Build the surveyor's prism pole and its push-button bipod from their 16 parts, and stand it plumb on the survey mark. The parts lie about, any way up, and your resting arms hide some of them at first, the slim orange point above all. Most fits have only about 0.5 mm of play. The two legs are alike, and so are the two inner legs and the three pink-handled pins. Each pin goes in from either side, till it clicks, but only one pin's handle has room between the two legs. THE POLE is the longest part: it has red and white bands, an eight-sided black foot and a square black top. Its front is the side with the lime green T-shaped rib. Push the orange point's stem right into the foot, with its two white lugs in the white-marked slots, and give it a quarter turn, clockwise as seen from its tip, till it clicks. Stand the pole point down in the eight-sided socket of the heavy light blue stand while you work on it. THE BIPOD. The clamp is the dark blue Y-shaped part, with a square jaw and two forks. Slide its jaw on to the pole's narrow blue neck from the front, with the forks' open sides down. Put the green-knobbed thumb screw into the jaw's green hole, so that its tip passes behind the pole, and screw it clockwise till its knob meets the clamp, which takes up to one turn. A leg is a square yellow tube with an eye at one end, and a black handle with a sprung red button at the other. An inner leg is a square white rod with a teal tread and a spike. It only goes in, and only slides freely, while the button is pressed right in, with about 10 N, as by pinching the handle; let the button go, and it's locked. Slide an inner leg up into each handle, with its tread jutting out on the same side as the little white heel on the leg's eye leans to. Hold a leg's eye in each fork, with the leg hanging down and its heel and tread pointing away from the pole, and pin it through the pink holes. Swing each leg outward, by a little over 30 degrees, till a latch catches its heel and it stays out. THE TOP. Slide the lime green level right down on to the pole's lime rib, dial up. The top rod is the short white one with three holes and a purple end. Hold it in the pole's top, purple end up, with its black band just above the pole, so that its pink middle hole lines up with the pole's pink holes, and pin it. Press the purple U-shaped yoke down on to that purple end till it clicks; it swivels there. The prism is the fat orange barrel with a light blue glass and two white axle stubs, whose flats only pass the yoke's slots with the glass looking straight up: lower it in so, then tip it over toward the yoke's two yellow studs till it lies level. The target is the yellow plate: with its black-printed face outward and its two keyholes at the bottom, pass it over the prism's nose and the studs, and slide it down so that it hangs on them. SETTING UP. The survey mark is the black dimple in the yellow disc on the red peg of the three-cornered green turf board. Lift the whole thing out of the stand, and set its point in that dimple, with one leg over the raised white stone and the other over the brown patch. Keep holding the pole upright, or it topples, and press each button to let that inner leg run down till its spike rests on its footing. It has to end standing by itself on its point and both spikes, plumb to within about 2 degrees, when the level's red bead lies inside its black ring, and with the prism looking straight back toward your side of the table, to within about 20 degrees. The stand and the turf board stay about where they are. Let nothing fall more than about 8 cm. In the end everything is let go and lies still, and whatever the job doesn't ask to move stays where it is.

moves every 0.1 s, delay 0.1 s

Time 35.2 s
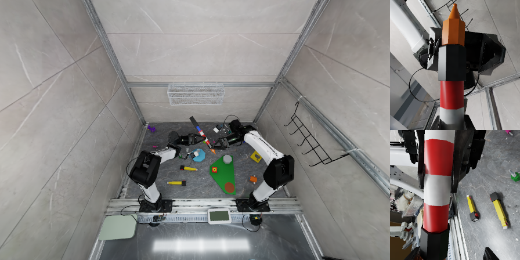C550 R526660346409535478515577561060 L517649358599484499514582555020

R508498490494499501500 L495503508492491500490
R511498492496499501500 L497504505487490501490
R517500492 L498503504482488501490
R522500491 L499503504480487502490
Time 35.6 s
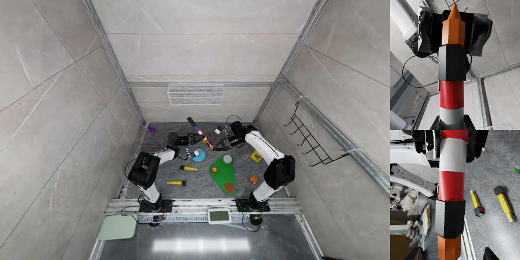C550 R529660344409534477515580559060 L515651360598484509509586549020

R529505492499503502500 L500506505478487503490
R534509493499505502500 L502510504477487505490
R536517495499510503500 L502512504478487506490
R535519498500512503500 L501513503479488506490
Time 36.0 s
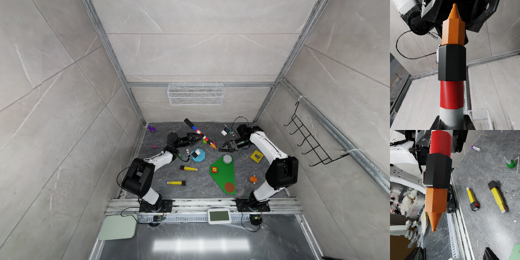C550 R541663344407533484518580558060 L514651363596491528501595530020

R528518499501511503500 L501512502483490506490
R527518504503512504500 L502513501483491506490
R527521506504513504500 L502512499484491507490
R526521507503513503500 L502508498486493506490
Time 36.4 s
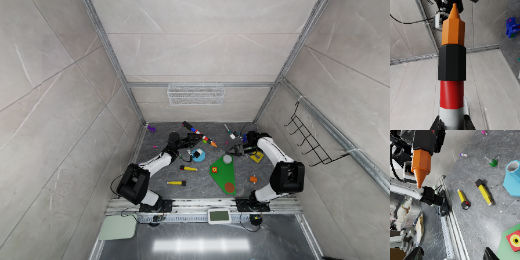C550 R551670343405531498525580554060 L513655365591502541492599512020

R522518509501512502500 L502504497487492507490
R518515510499510501500 L502500498488492507490
R513512509496508501500 L503494498491493506490
R508509510489506498500 L503493498491492507490
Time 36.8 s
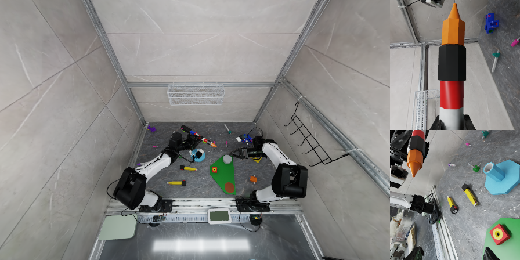C550 R558675344405531509531580552060 L512660365586515549484599497020

R503508512483505496500 L502494499490491509490
R501507510485503497500 L503493497493494507490
R501509512483503495500 L502493497493494508490
R501511512482503493500 L501494497493494508490
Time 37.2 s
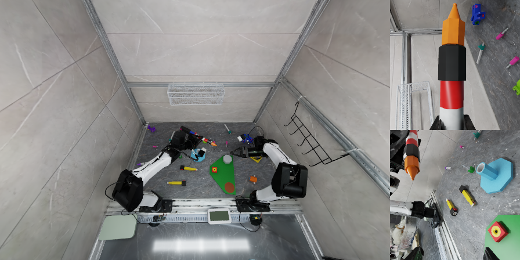C550 R559676347406532511534585541060 L512662366577531556475595482020

R500511512481503492500 L502492496493494508490
R499511511481503492500 L503492496494494508490
R499511511481503492500 L503495497494494508490
R499512511480504492500 L503497497494494509490
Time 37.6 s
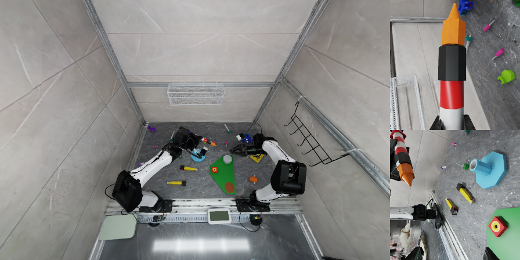C550 R559677350408537509538587530060 L511662366569541559469591473020

R499511509484503493500 L504497498495496507490
R499510505488502494500 L505498499497499504490
R500509504492501496500 L506499498
R500507504494500496500 L508498498500503500490
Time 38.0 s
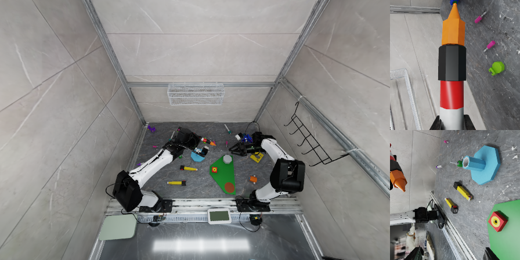C550 R559678351409542508542589519060 L510662366561549562464587466020

R500507504495500497500 L510494498501504499490
R500506504496499497500 L511493498501505498490
R499506502496499498500 L510492498501504498490
R499504500497499498500 L508492498501504498490
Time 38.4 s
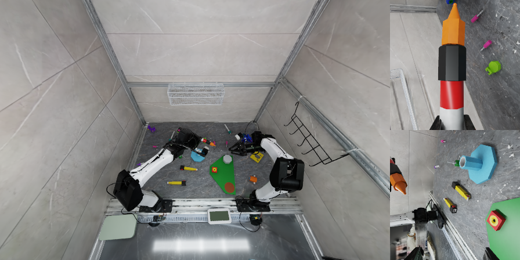C550 R559680352410544506544588516060 L510663366561550561463586465020

L506494497501503498490
L503497498
hold
hold
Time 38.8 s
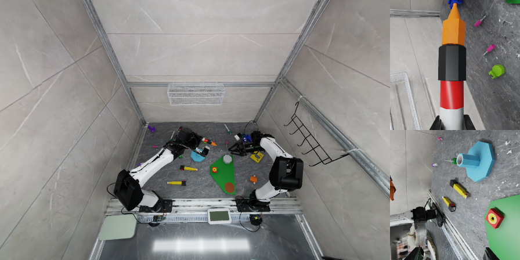C550 R559680352411545505545588514060 L512661366563549560464587466020

R500501505494503498500 L499503502498496506490
R499503509488505495500 L498506503495492512490
R499505513483508493500 L496509504492488517490
R499508513480509491500 L490515504491485521490
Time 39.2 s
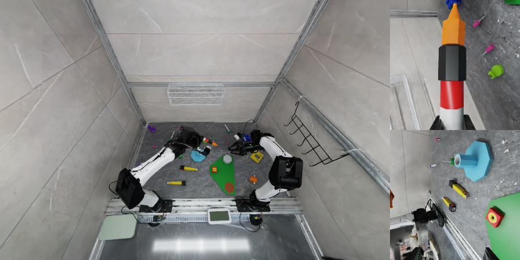C550 R559680354413549504549587506060 L514660366559554560460584464020

R501509513478511490500 L484521503490483524490
R501510513478512490500 L480525502490482526490
R501510513478514490500 L479526502491483528490
R501510513478514489500 L478524501492483529490
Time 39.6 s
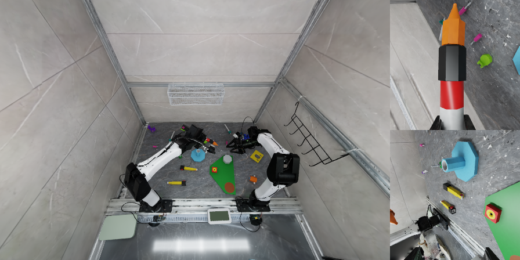C550 R558682358418557501556581483060 L515663367541568561449572454020

R496511516481512491500 L476523501494484530490
R490513519485510493500 L475522500495484530490
R480517520490505497500 L473520499496486530490
R473519523496500500500 L473518498497487529490
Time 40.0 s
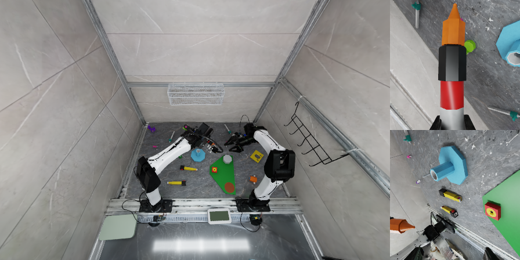C550 R555686362422563497560572464060 L515666369518577561439558446020

R473516524500498502500 L473515498498489526490
R470515526504496504500 L473514497500490526490
R468513526505494506500 L473513498500491526490
R469510524506494507500 L475511498501492525490
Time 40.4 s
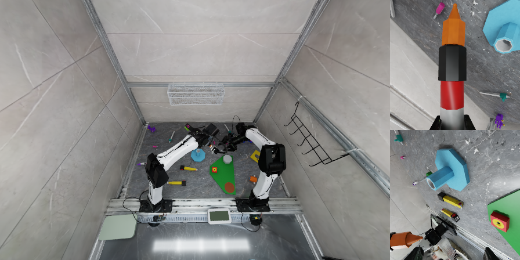C550 R547692367423563492561571465060 L514669369502579561434547442020

R472507521506494507500 L475511499502492528490
R477504516505496507500 L474511499503493531490
R485499513505497507500 L473510499504493534490
R490497509504499506500 L472510499505494536490
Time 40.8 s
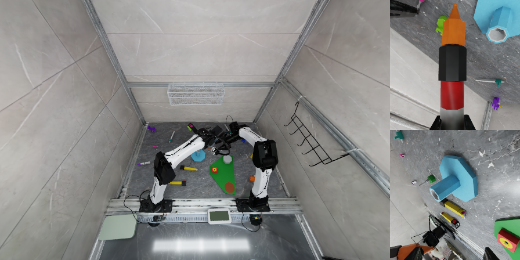C550 R539696373422561489562573471060 L513672370484576563428534440020

R495495506503500505500 L470508499506495537490
R496495505503500505500 L470505500507497538490
R496495504502500505500 L471503500508498536490
R496495504502500505500 L473501501509499535490
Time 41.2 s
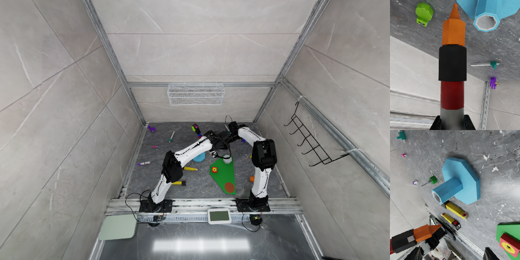C550 R538696373421560489560574471060 L512677370465567566422518440020

R497496503502500504500 L475501500507500529490
R498498502 L477502500506500525490
L478503499504499522490
L479504500503499520490
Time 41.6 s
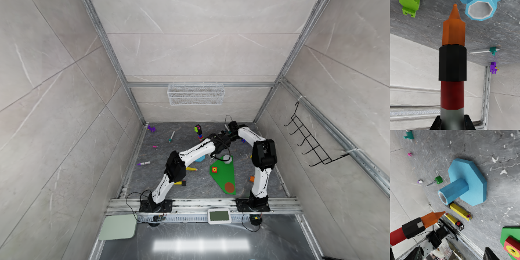C550 R537695374419558490558577473060 L510678371458559569420512441020

R501501499 L481506499503500518490
R501502498 L481507498502500516490
R501502498 L482504498502500515490
R501502498 L484497498502500513490
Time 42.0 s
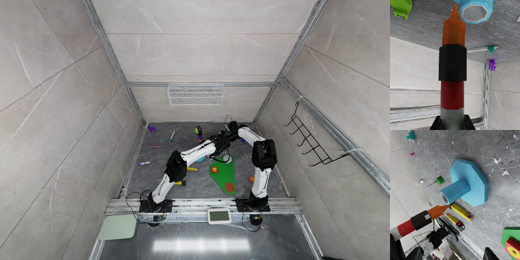C550 R537695375419557490557577473060 L510682371456557569420509441020

R501502499 L484494498502500513490
L483494498502500514490
L483494498502500514490
L483494498502500514490
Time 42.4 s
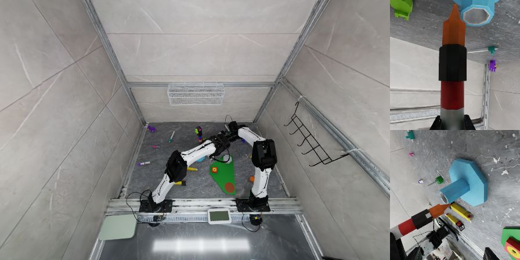C550 R537695374419557490557577473060 L510682372456557570420510441020

L483494497501500513490
L486495497501500511490
L490495498501500508490
L494496499501500505490
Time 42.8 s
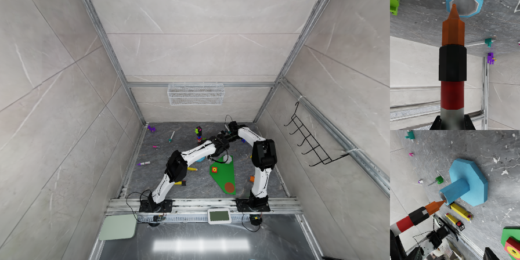C550 R537695374419557490557577473060 L506681371451551570419502441020

L497497499
L499499499
hold
hold
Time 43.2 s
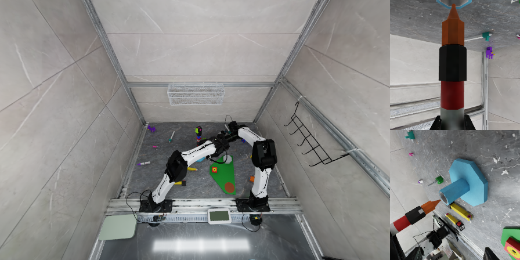C550 R537695374419557490557577473060 L505680371449550570419500441020

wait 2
L500505500
L501508500
L502508500
L503507502
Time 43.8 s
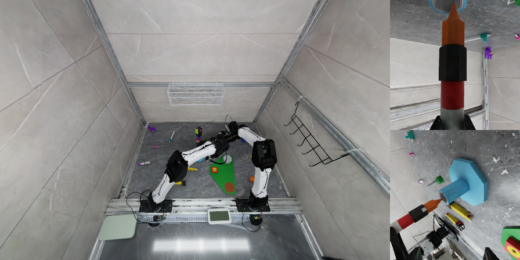C550 R537695374419557490558577473060 L505682370448549570419498441020

L504507502501500497490
L504509502501499497490
L504506502501499497490
L504506502501499497490
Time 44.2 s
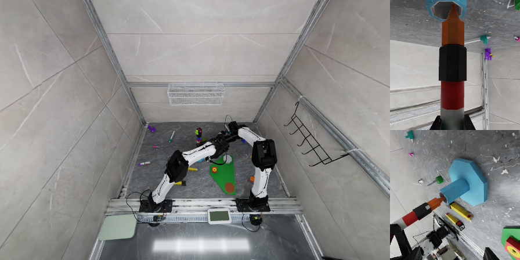C550 R537695374419557490558577473060 L505684370448549570419498441020

L504508502
L504508502
L504508502
L504506502
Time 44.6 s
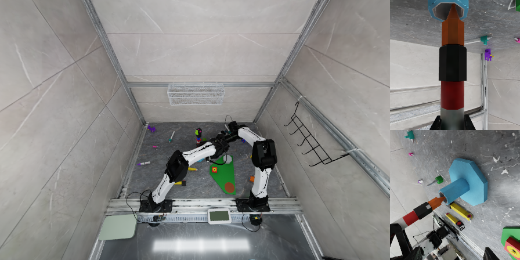C550 R537695374419557490558577473060 L505684370448549570419499441020

L503506502
L503506502
L503506502
L503505501
L502505501
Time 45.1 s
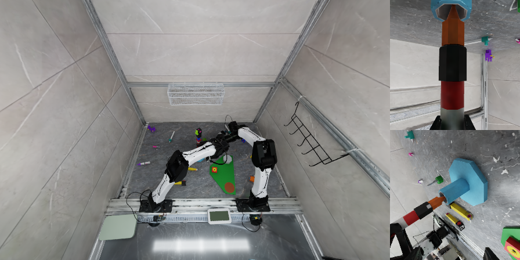C550 R537695374419557490558577473060 L505684371449549570419500441020

L502505501
L501504500
L501503500
hold
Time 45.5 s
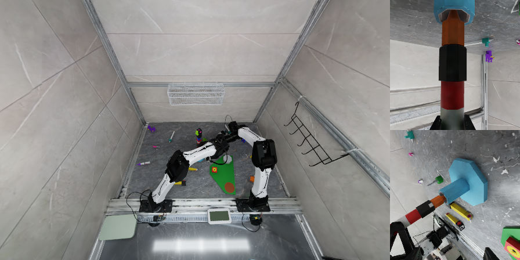C550 R537695374419557490558577473060 L506686371449549570419500441020

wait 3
L500501499
L500503500
L500505500
L500507500
L500508500
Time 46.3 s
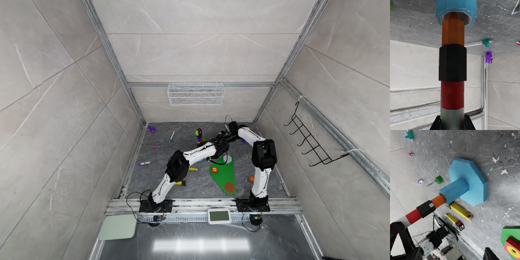C550 R537695374419557490558577473060 L506686371449550570419501441020

L499509500
L499509500
L499510499
L500510500
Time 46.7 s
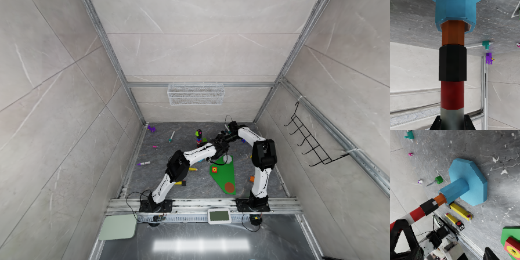C550 R537695374419557490558577473060 L506688371449550570419501441020

L500509500
L500509500
L499509500
L499509500
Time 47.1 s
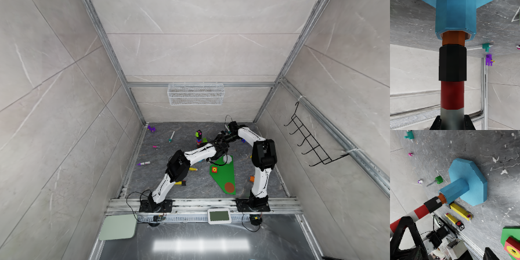C550 R537695374419557490558577473060 L506690371449550570419501441020

L499509500
L499509500
L500509500
L500510500
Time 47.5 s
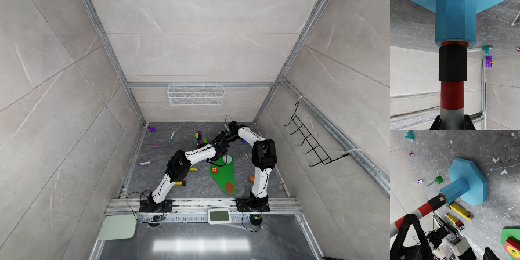C550 R537695374419557490558577473060 L506692371449550570419501441020

L499510500
L499510500
L500511500
L501511500
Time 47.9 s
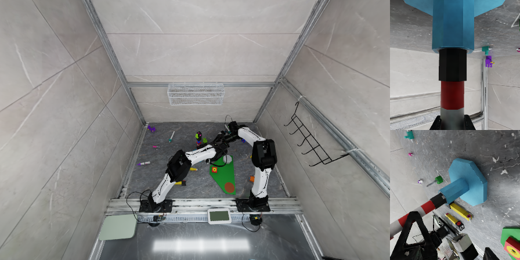C550 R537695374419557490558577473060 L506694371449549570419500441020

L501511500
L501511500
L501511500
L501512500
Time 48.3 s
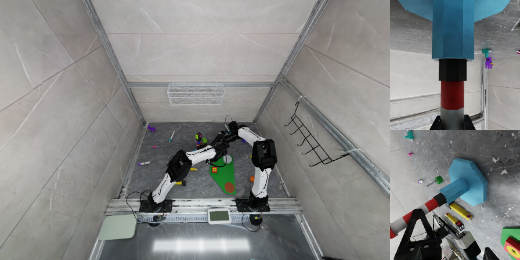C550 R537695374419557490558577473060 L506696371448549570419500441020

L501511500
L501511500
L501510500
L501508500
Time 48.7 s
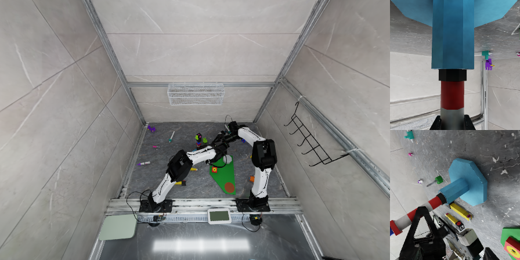C550 R537695374419557490558577473060 L506698371448549570419500441020

L501507500
L501506500
L501505500
L501505500
L501505500
L501505500
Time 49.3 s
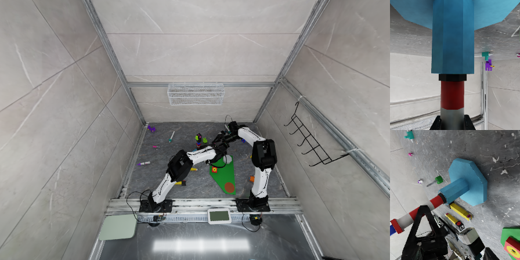C550 R537695374419557490558577473061 L506699371448549570419500441020

L501503500
L501502500
hold
hold
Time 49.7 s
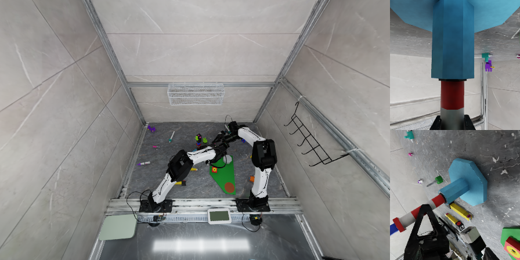C550 R537695374419557490558577473061 L506699371448549570420500441020

hold
L501501498
L500500498500500501540
L501500498500500501540
L501500499500500501533
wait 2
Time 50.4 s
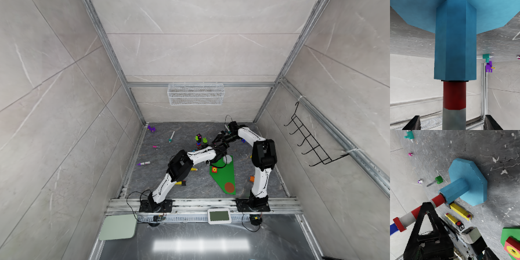C550 R537695374419557490558577473061 L506700371449550570419501441061

L499498499
L499498499
L499498499
R506500502503499499500 L501496497
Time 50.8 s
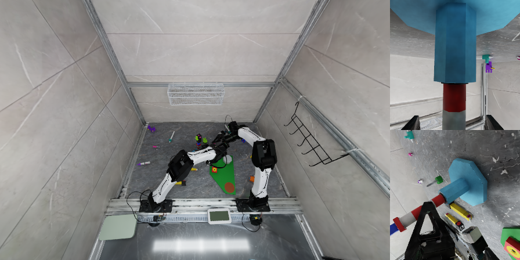C550 R537695374419557490558577473061 L506700371449550570420501441061

R511502505505499498500 L502495496
R524504509511498495487 L504494493
R537506514515497493487 L504493491
R532505512513498494492 L502495493
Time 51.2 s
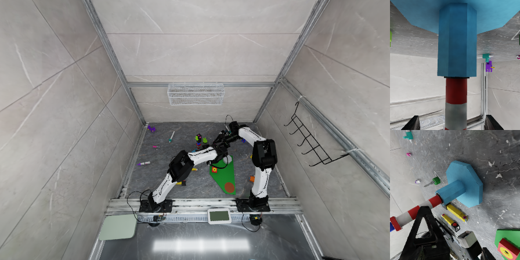C550 R542697376421560493560577480049 L508699369449550570419501441061

R534505512515496493500 L503493490
R535505512516494491500 L504492488
R532504511515494492500 L504492488
R537504513516494491500 L504492487
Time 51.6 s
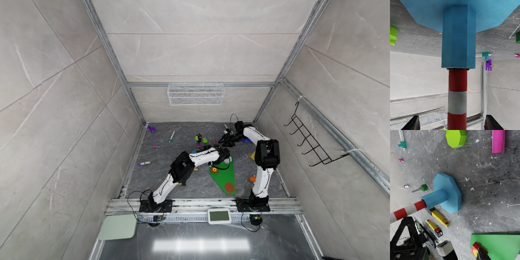C550 R552699379425566499566575492048 L511696366450549571419502441061

R540505515517493489500 L502493487
R535504513515493490500 L500494490
R537505514515492489500 L498497492
R540505514515492488500 L496499495
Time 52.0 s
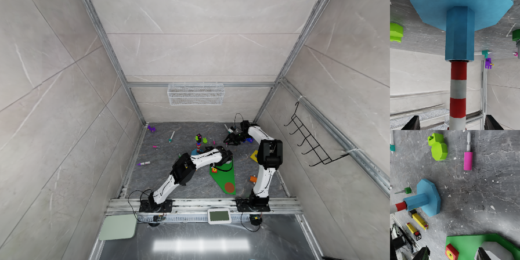C550 R562701383430572505572569505048 L513694364450549571419502441061

R537505513513492489500 L496500498
R540505513513492488500 L497500499
R541505514513491487500 L497501499
R537505512512491488500 L497501499
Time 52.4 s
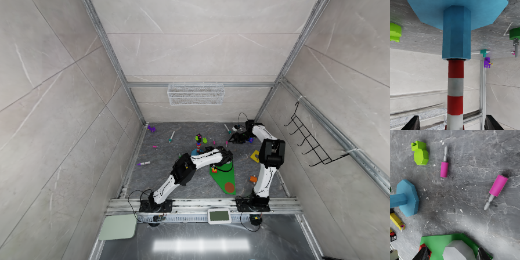C550 R575703388439578511578559521048 L512694363449549571419501441061

R540505513512491487500 L498501499
R542506513511490486500
R539505512510491487500
R541505513509490487500
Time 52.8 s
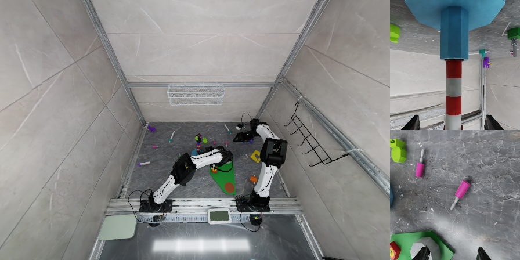C550 R587705392447584515582546534048 L512694363448549570420500441061

R543506512509489486500
R540505512508490486500
R542506510507490486500
R543505511507489485500
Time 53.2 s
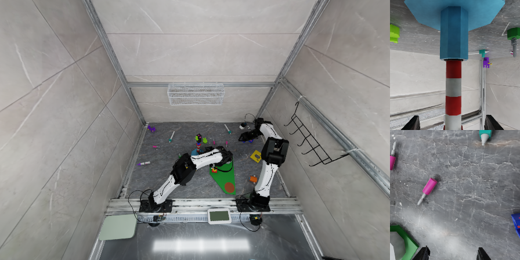C550 R599708396456588518583532545048 L512694363448549570420500441061

R541504511506489486500
R543505511505489485500
R544505510504489485500
R542505509503489486500
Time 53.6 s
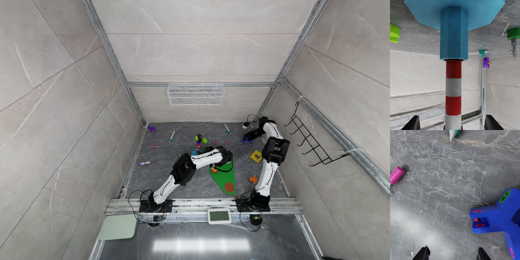C550 R610710400465591520582519555048 L512694363448549570420500441061

R538505506502490487500
R532504503500492489500
R526503502500493491500
R521502502499494492500
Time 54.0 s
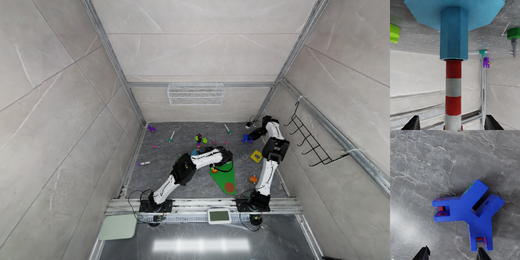C550 R622712404475595521577506564048 L512694363448549570420500441061

R518502500499496494500
R516501499499497495500
R512500497499499496500
R512500498499499497500
